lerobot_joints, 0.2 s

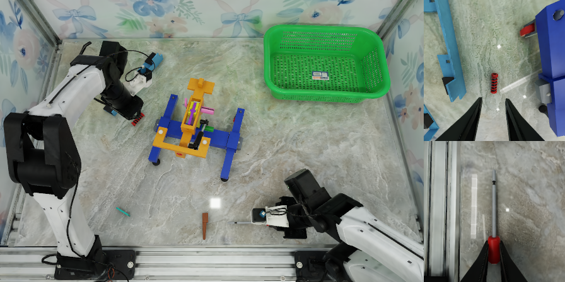R joints 33 62 18 -31 -22 -55, 110 -159 14, -1 44 -90, 100 1 -1, 17. L joints -6 120 95 -58 4 29, 424 249 69, 10 -8 -99, -59 -81 0, 40. Camera -2 0 844, 39 1 -92, 0 -100 -1
{"right_j1.pos": 33.0, "right_j2.pos": 61.8, "right_j3.pos": 17.7, "right_j4.pos": -30.8, "right_j5.pos": -21.8, "right_j6.pos": -55.2, "right_grip.pos": 18, "left_j1.pos": -6.2, "left_j2.pos": 119.8, "left_j3.pos": 94.8, "left_j4.pos": -58.3, "left_j5.pos": 3.5, "left_j6.pos": 29.4, "left_grip.pos": 43}

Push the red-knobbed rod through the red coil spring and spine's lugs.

{"right_j1.pos": 33.1, "right_j2.pos": 61.9, "right_j3.pos": 17.8, "right_j4.pos": -30.9, "right_j5.pos": -21.8, "right_j6.pos": -55.2, "right_grip.pos": 0, "left_j1.pos": -6.3, "left_j2.pos": 120.4, "left_j3.pos": 93.7, "left_j4.pos": -56.6, "left_j5.pos": 3.4, "left_j6.pos": 29.3, "left_grip.pos": 43}
